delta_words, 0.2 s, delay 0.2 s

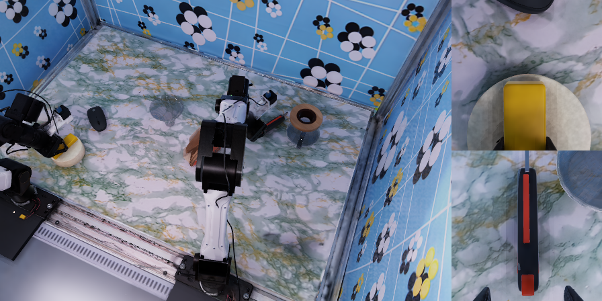R 98 953 683, 43 85 32, 61 -1 -79, 53. L -509 959 618, 24 91 33, 81 0 -58, 29. Camera 1011, 0 85 53, 100 0 0

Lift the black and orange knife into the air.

R right 13 down 23 away 7 ccw 1 close 1 L close 6
